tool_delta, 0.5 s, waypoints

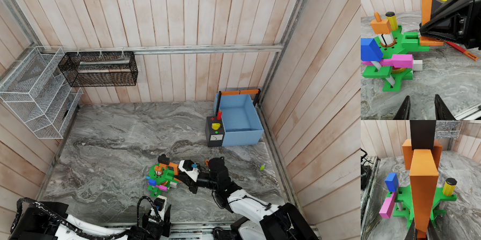R -34 758 329, -92 25 29, 30 1 95, 12. L -81 790 216, 28 42 86, 95 0 -31, 32. Camera 903, -2 78 63, 100 3 0

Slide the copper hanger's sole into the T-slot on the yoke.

R501501507500500500488 L500500500500500500501
